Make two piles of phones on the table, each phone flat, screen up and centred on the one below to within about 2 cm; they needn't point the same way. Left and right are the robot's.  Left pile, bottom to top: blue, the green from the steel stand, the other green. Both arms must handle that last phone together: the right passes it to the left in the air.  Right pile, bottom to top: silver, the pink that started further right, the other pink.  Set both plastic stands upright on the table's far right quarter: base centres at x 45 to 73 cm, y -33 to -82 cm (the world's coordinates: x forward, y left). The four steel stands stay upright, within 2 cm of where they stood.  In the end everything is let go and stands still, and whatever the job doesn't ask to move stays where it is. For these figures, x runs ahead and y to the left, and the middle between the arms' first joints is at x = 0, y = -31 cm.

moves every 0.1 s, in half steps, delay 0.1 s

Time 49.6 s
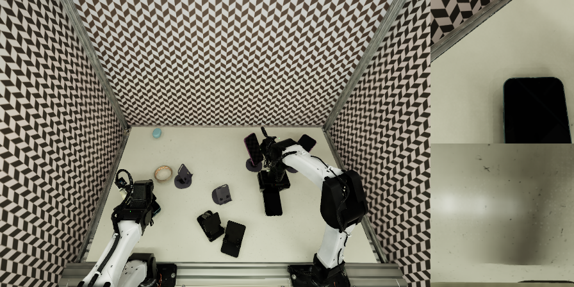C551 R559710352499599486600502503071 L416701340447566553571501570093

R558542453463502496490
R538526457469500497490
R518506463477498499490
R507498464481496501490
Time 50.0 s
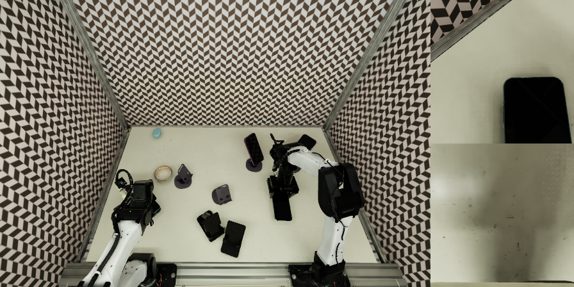C551 R569719350501596473600499497071 L416701340447566553571501570093

R503492466484496501490
R502490464484498501490
R502490464483498500490
R501490463483498500490
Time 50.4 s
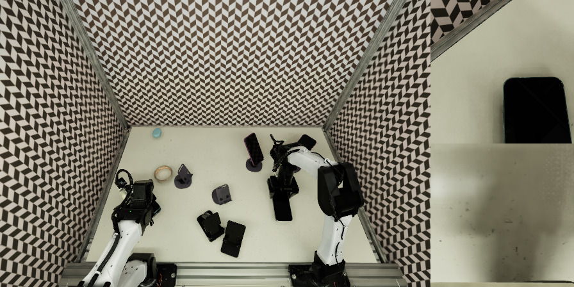C551 R569719350501596473600499499071 L416701340447566553571501570093

R502490464483498500490
R503490469486500500490
R503492476488500501490
R501496484493500500490
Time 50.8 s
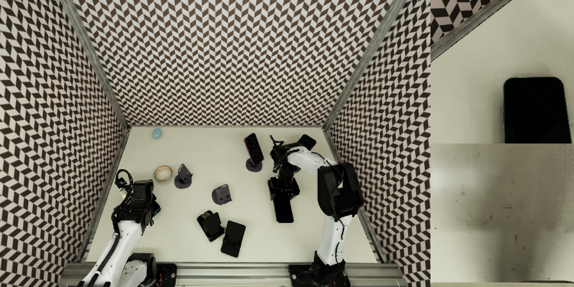C551 R570719347501595468600499499071 L416701340447566553571501570093

R500496493
hold
hold
hold
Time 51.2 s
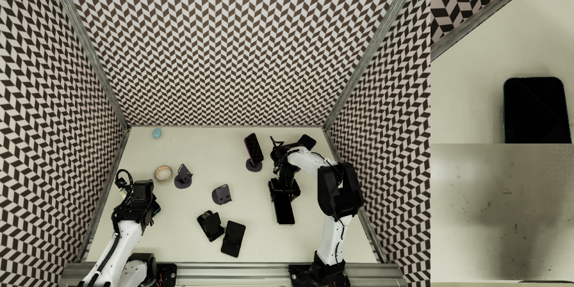C551 R570718346501594465600499499071 L416701340447566553571501570093

hold
R499510503 L500498510
R499522503 L500494522499500498500
R499536503 L500486553498500497500
R499546506 L500478580497500495500
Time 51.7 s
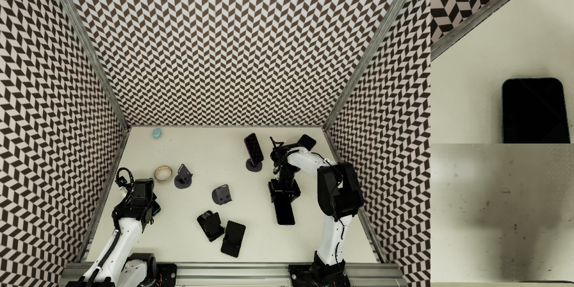C551 R570719345501594465600499499071 L416701341447567552571502570093

R498546508 L500474609497500492500
R498540511 L500472624500500490500
R497528514 L503476617502502489500
R496520515 L503482603502502489500
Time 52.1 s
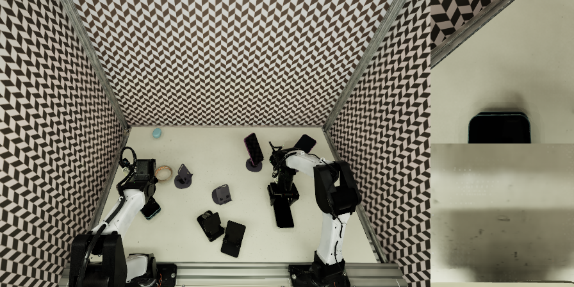C551 R570725344501593464600499499071 L415697358447570548570505571093

R496516512 L503492571500502490500
R497512509 L502500545499502491500
R497510507 L504508517497502492500
R499510506 L504510502498502494500
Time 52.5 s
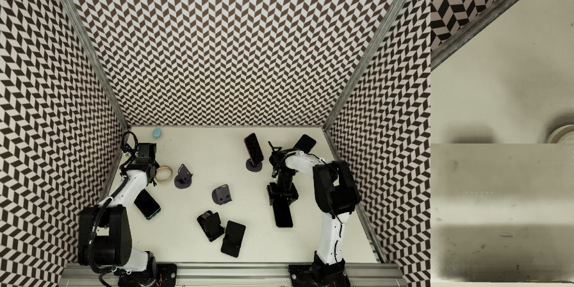C551 R570726345501594465600499499071 L416694371449570549571502571093

R499510506502500499524 L503510498498502494500
R501508504502500499524 L502510499
R499506503502500499518 L502508499
R501504504 L502508499
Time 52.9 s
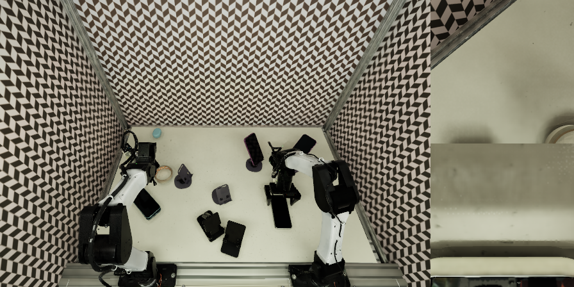C551 R570726345501594465600499499093 L416694371449571549571502571093

R499504503 L503508498
R499502503 L503506498
R499490503 L501506497
R500478500 L501504497
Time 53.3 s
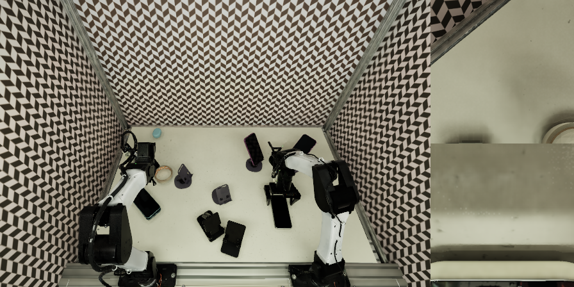C551 R570727346501594466600499499093 L416695371451572549571500570093

R504460509503504498500 L498504497
R507442517508506497500 L501504497
R517430542519514492500
R525424561528522488500 L501504497
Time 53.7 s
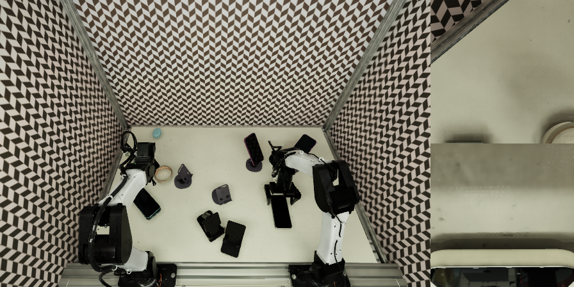C551 R570725346501594465600499499093 L416695371451572549571500570093

R535418575537528484500 L501504497
R543416584542534481500
R547416586543536478500
R548418591545536477500
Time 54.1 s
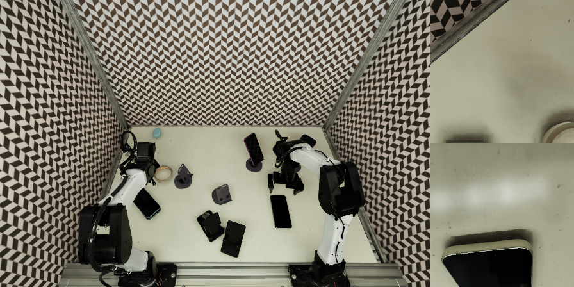C551 R573717356503598478599494486093 L416695371451572549571500570093

R551418591547536477500
R551416591547538477500
R553412595550538478500
R552408600555538477500
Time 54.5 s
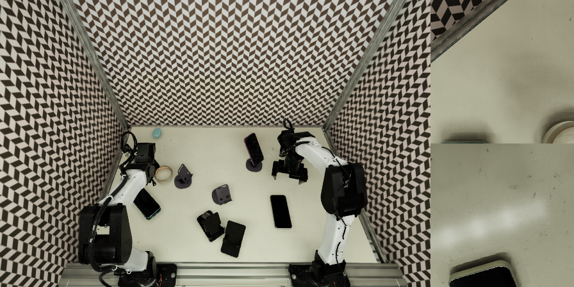C551 R579710367510599493594488469093 L416696371451572549571501570093

R554410599555538477500
R554412596555540477500
R555410601555540477500
R556412602555540477500
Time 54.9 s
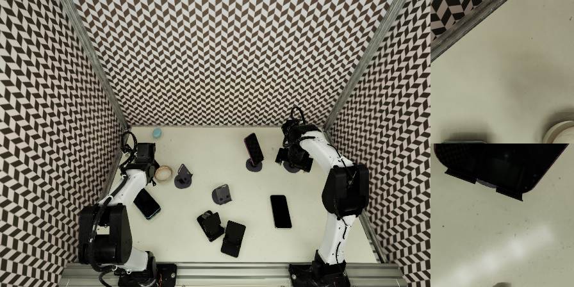C551 R585701379520598510587487452093 L416696371451572549571501570093

R558416601555540477500
R561426599553542475500
R557432590547538477500
R552432583547536480500
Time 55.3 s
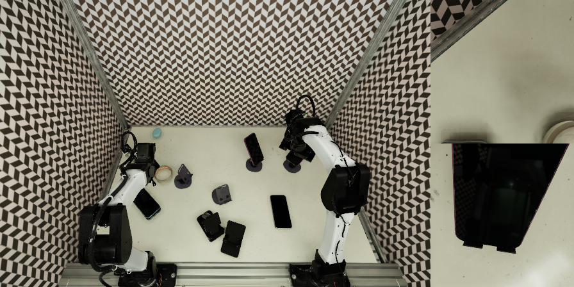C551 R591692391531592524577490437093 L416696371451572549571501570093

R544436567542528483500
R536442553536524485500
R530450540528518488500
R524456535525514490500
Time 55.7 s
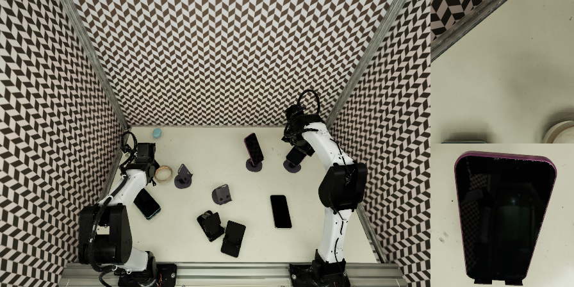C551 R595688397539587530570493429093 L416696371451572549571501570093

R520462530522510492500
R518464526520508494500
R516464527520508494500
R518464526520508494500
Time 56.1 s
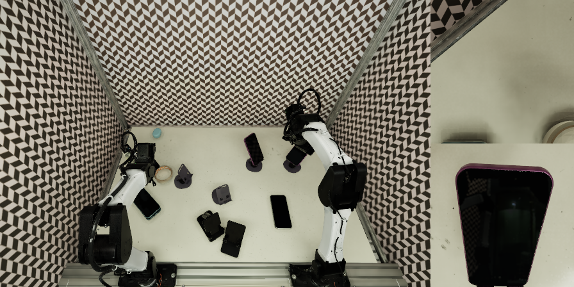C551 R595688398541586531568494427093 L416696371451572549571501570093

R516466523517508496500
R511474516513506498500
R504484509509502499500
R499496503
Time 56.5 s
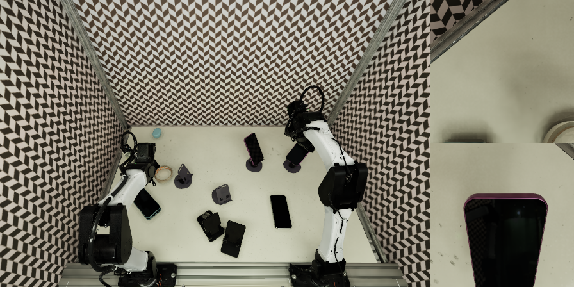C551 R597684401544582536566498425093 L416696371451572549571501570093

hold
R498502494
R497502492
R497502492
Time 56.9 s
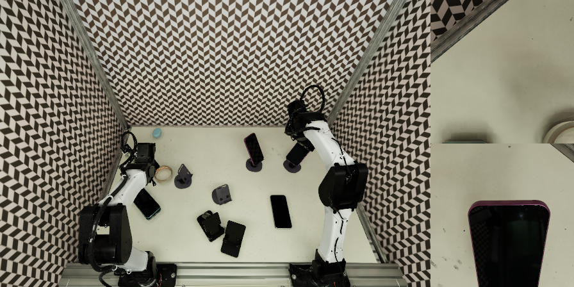C551 R598683402544581537566499424093 L416696371451572549571501570093

R498500494
R499496496
R498494497
R499492498
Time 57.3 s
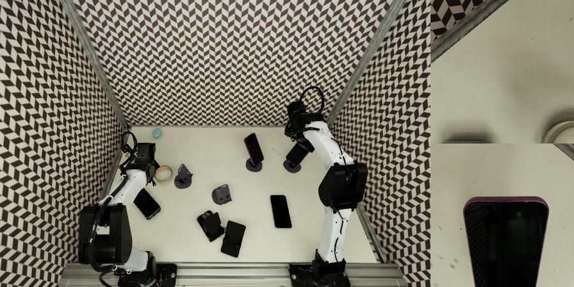C551 R598685401544582536566498425093 L416696371451572549571501570093

R499492498
R499492498
R497492499
R498496501
hold
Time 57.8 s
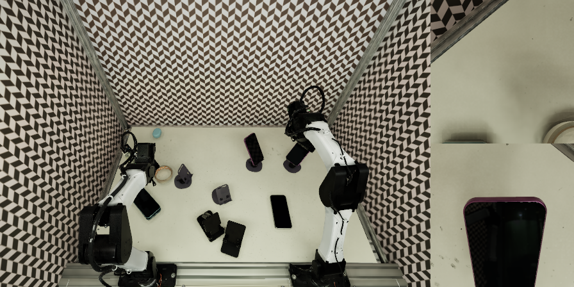C551 R598684401544582537566499425093 L416696371451572549571501570093

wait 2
R505514507
R514528513499500498500
R522550521
R534570528498502497500
R536578531
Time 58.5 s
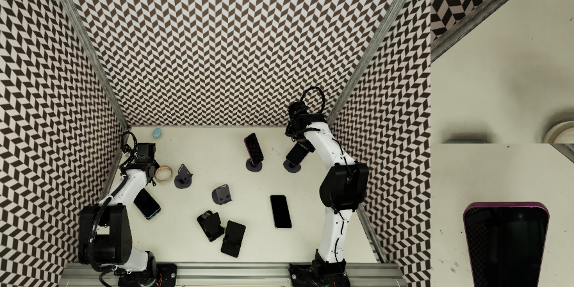C551 R599685402545581538566499425093 L416696371451572549571501570093

R531582534497500495500
R522580531
R515574526495498496500
R511558519
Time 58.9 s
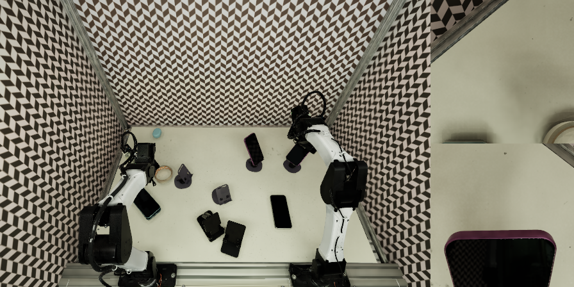C551 R604692406546580538565499424093 L416696371451572549571501570093

R510548515
R507542510
R506542505493500500500
R505544504492500498500
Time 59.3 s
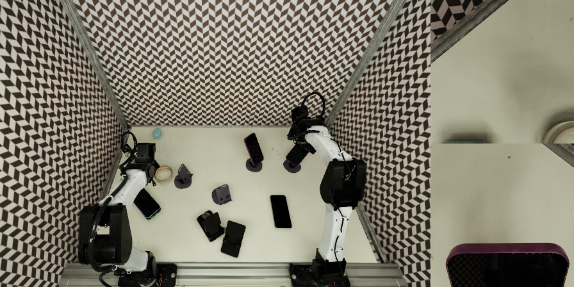C551 R605693407546579540565500424093 L416696371451572549571501570093

R506544501490502500500
R504544502490502500500
R504540502493502500500
R503520501496500501463
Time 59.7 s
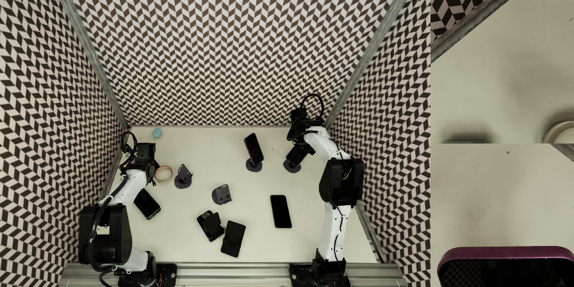C551 R605698407547580537565497424093 L416696371451572549571501570093

R501500502500500500463
R500494500503500501480
R498494501503500501486
R498494501503500501486
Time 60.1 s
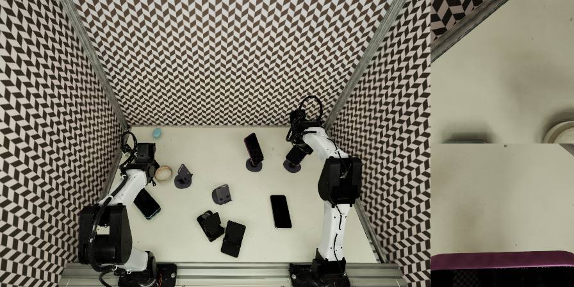C551 R605700407547581536565496424071 L416696371451572549571501570093

R500494500503500501486
R501484502
R501474502
R502452503
R503430505
R499422498501496502490
R495430489497494502490
R478470454485484506490
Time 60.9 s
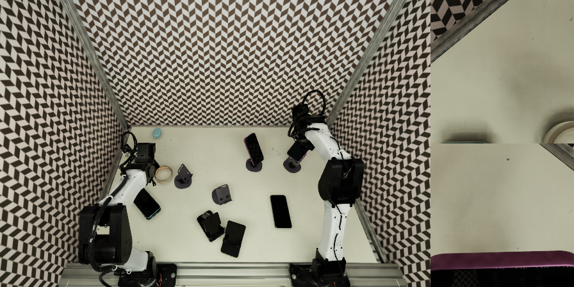C551 R606693409546580537565498424071 L416696371451572549571501570093

R465488432477476509490
R449500411475468513490
R441500400474462515490
R428502399475458517490
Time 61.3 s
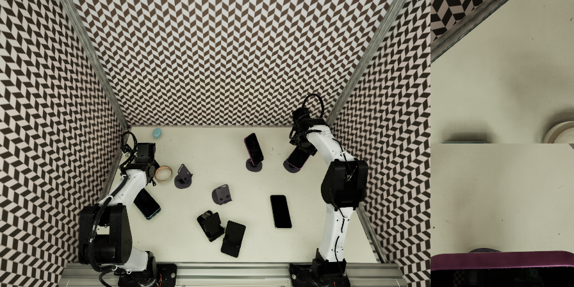C551 R604696401541586531570491430071 L416696371451572549571501570093

R421508404475456520490
R423514405475456520490
R423522402472456519490
R425524398472456519490
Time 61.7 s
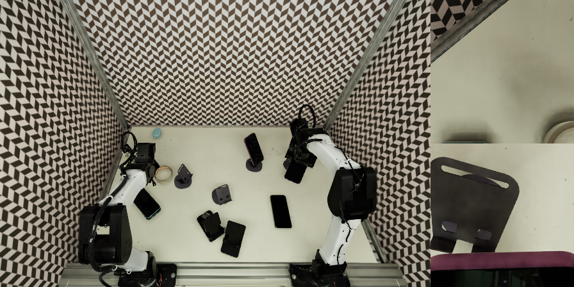C551 R593701383527594523584488448071 L416696371451572549571501570093

R424524397470456520490
R426524393470456520490
R428526392470456520490
R428528389469456522490
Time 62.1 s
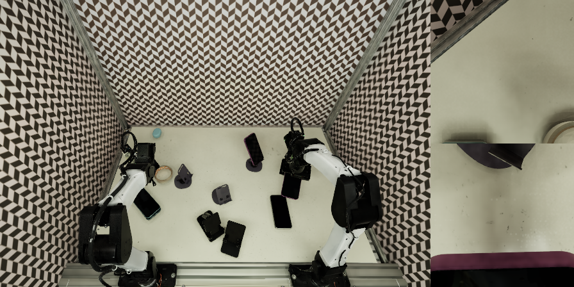C551 R584708368516598512594489468071 L416696371451572549571501570093

R430528388469456522490
R437524398470462520490
R444518408474466518490
R457508430479474515490
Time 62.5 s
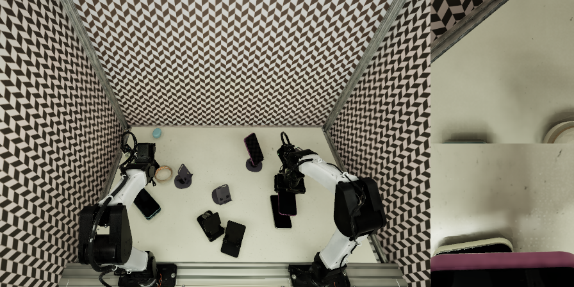C551 R575715353507600500599493488071 L416696371451572549571501570093

R467500445484480511490
R478494461490486510490
R485490471490492507490
R489488476493494505490
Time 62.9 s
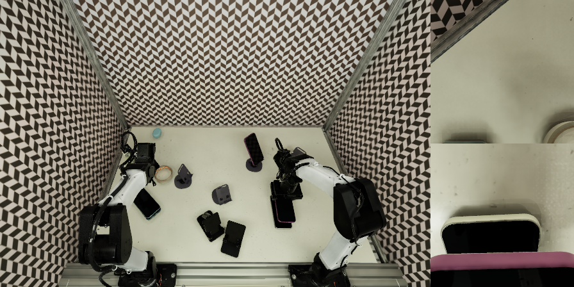C551 R571717348503600495600497496071 L416696371451572549571501570093

R491486480493494505490
R491486480493496505490
R491486480493496505490
R492488481495496503490
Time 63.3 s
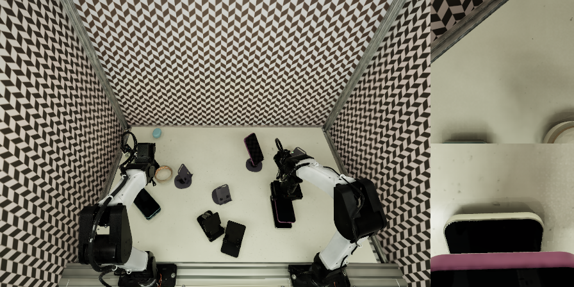C551 R571717347502600495600498497071 L416696371451572549571501570093

R494490485494496502490
R498494489
R501498494
hold
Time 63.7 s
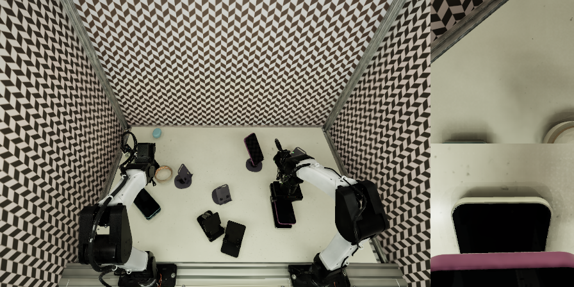C551 R570716345501600492600499499071 L416696371451572549571501570093

R499500506
R499500506
R499500506
R499500506
R499500506
R501500504
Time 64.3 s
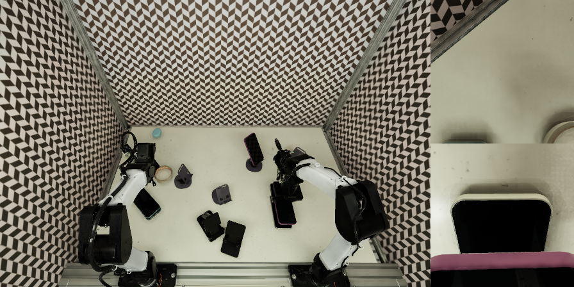C551 R570716345501600492600499499071 L416696371451572549571501570093

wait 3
R500514500
R500524500
R502538499
R502550496
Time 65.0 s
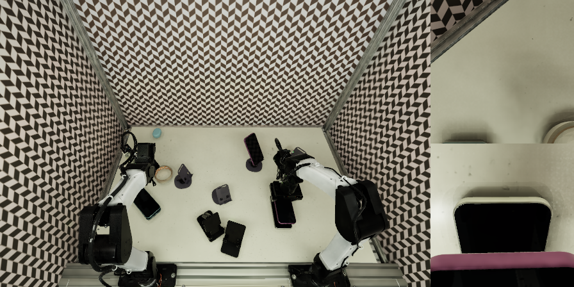C551 R570716346501600493600499499071 L416696371451572549571501570093

R503552491
R503548491
R503536493
R503528493
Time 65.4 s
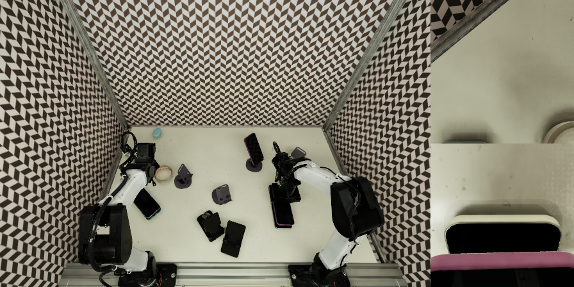C551 R570721346501600493600499499071 L416696371451572549571501570093

R503522491
R505520487
R506518484
R505518482
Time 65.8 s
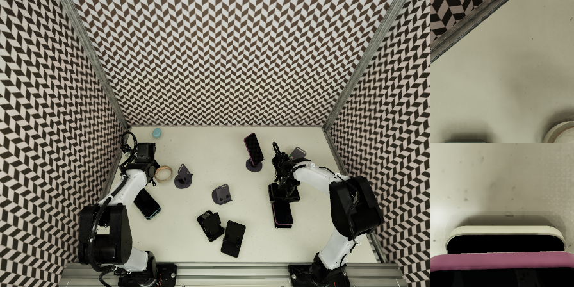C551 R569722347500600494600500499071 L416696371451572549571501570093

R506518484496502498524
R506516484496502498524
R504514488496502498518
R501508494
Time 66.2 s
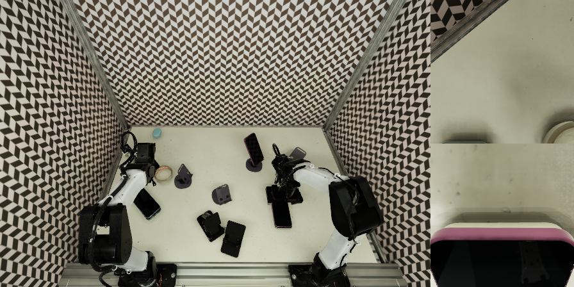C551 R570724345501600493600499499093 L416696371451572549571501570093

R500504500
R501504497
R501490497
R501476497
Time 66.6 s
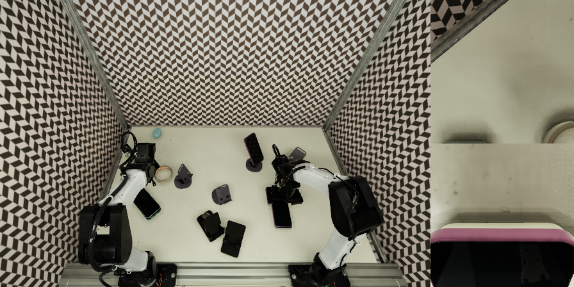C551 R570724345501600493600499499093 L416696371451572549571501570093

R491456494502502499500
R482436491504504499500
R452412480516508499500
R430396468523514499500
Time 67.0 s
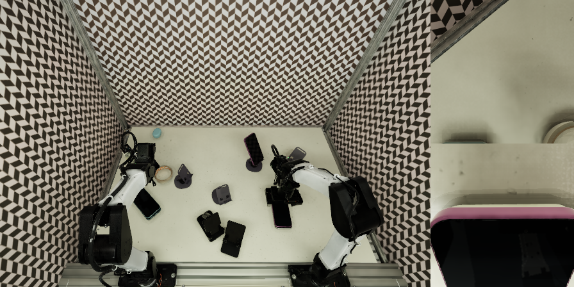C551 R568721343502600491600498499093 L416696371451572549571501570093

R414390452528518498500
R414390445528526495500
R418394445530532494500
R421396445533536495500
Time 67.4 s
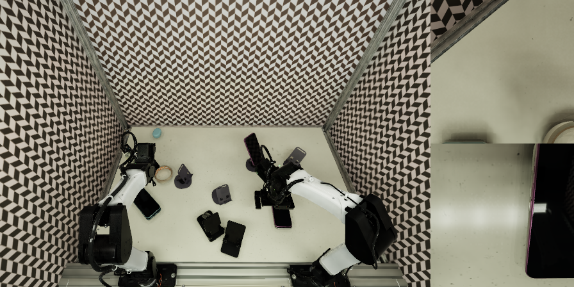C551 R552707333502600502600498498093 L416696371451572549571501570093

R424398443534538496500
R426400442535540495500
R425410437538540496500
R426422435540542494500
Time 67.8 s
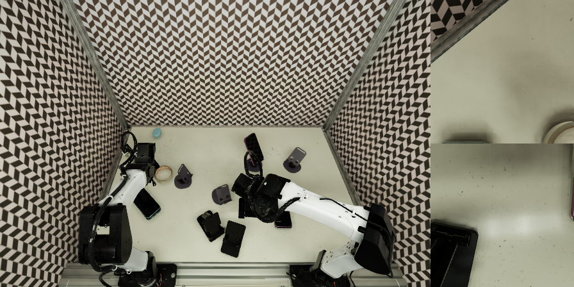C551 R535694321504599516599498489093 L416696371451572549571501570093

R427456429539542493500
R430476429540542492500
R439496440539540493500
R448506453537536494500
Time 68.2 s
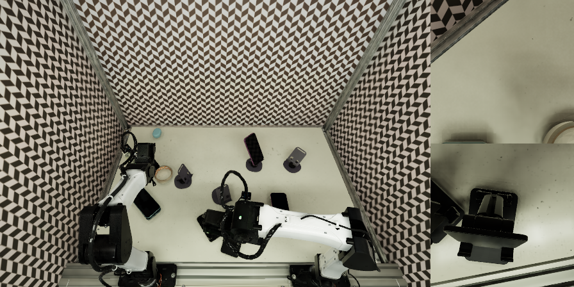C551 R519689305510595530598497478093 L416696371451572549571501570093

R470504477530530498500
R484496494524524500500
R497484509519516504500
R501476516517510503500
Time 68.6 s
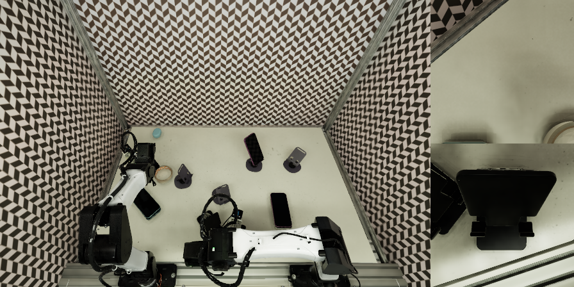C551 R512694297516591537594497467093 L416696371451572549571501570093

R504478517513506501500
R503478515512502499500
R502478513512500499500
R502478513512500499500
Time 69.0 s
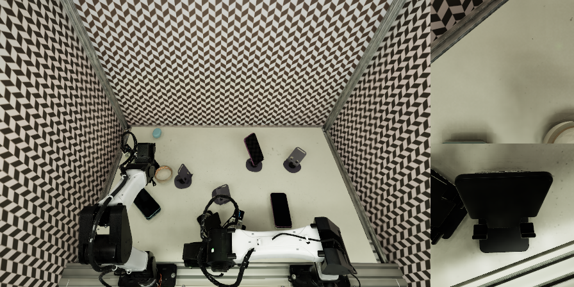C551 R512693298517591539593499464093 L416696371451572549571501570093

R502482511509500499500
R503490508
R503496505
hold
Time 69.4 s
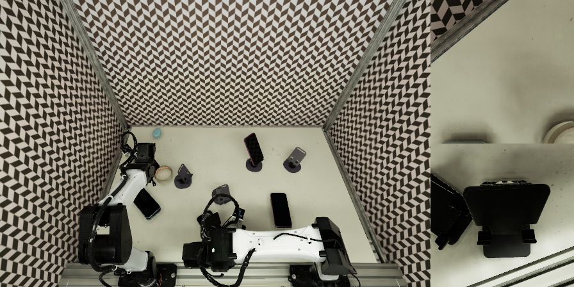C551 R512691299517589542593500464093 L416696371451572549571501570093

hold
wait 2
R505514514502500499500
R511528526504498499500
R519546545508496497500
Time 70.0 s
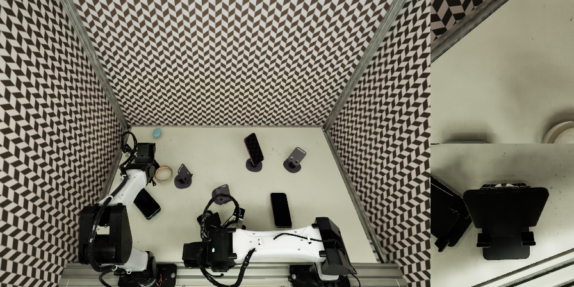C551 R513691300517588543593500464093 L416696371451572549571501570093

R523552555511494498500
R515538553509494503500
R505524545508492509500
R499514537507492510500
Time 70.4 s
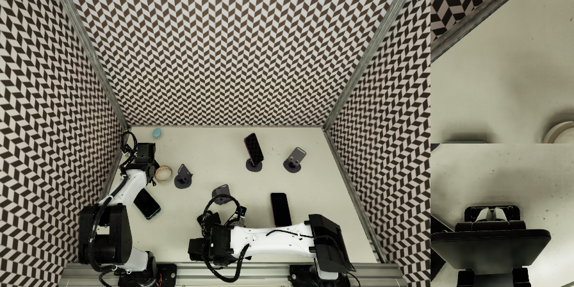C551 R517700305523586546593494464093 L416696371451572549571501570093

R499510534507494510500
R502508530506494508500
R503504525505496507500
R502500520502496506500
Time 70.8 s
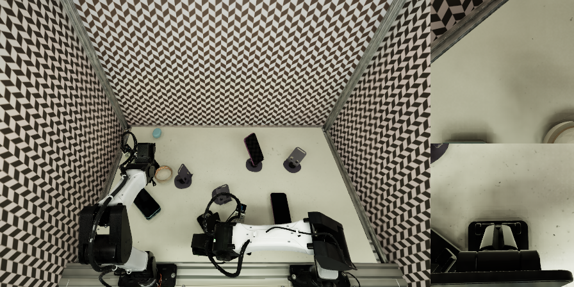C551 R518704310521584549594497465093 L416696371451572549571501570093

R502500520502496506500
R506502520502496506500
R508502519502496506500
R506498515502498506500
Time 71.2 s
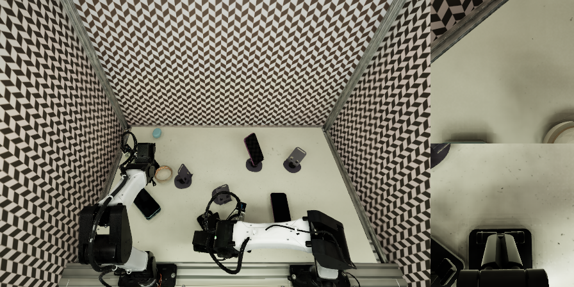C551 R518706312521584550594497466093 L416696371451572549571501570093

R502496513500498507500
R501494512502498506500
R501494509502498506500
R505492507
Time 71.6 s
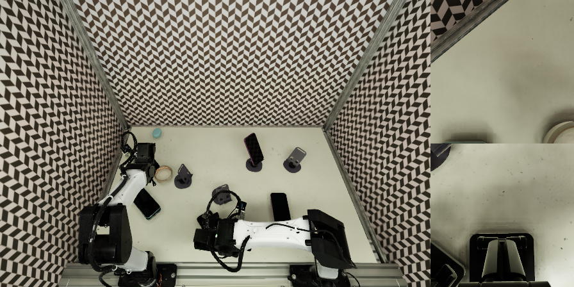C551 R518707314520584550594498466093 L416696371451572549571501570093

R505492507
R505492507
R505492507
R503492505
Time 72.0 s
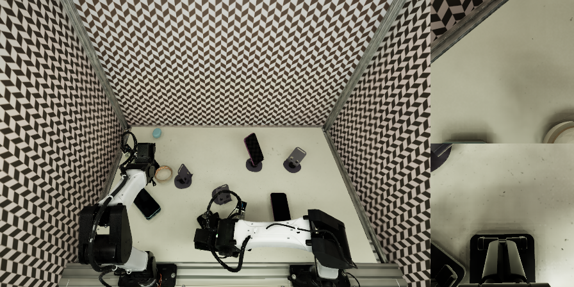C551 R519707314519584550594498466093 L416696371451572549571501570093

R501494504
hold
hold
hold
